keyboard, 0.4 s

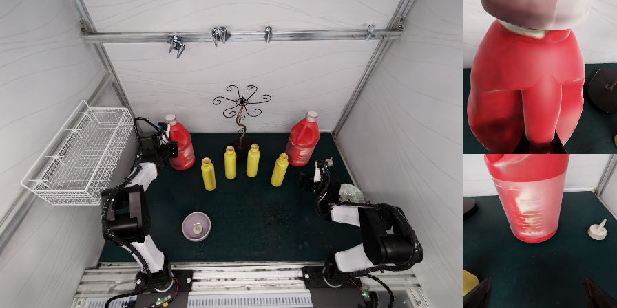R 361 781 530, 1 40 92, 100 4 -3, 94. L -264 685 642, 21 44 87, 98 -11 -18, 15. Camera 880, 0 76 64, 100 0 0

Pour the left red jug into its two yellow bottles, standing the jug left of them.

L> x15
